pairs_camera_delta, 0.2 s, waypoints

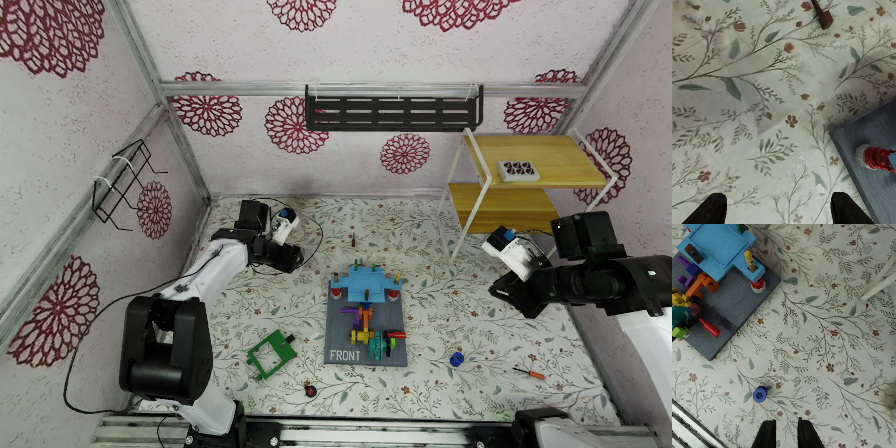R 315 126 607, -31 24 92, 79 -47 39, 16. L -122 87 834, 39 21 90, 86 27 -44, 58. Camera 833, -1 -65 -76

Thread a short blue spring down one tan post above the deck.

R: position x=+0 y=+0 z=+0 grip=-1 | L: position x=-22 y=-21 z=+32 rotation rx=+7.8 ry=+8.5 rz=+5.1 grip=+1
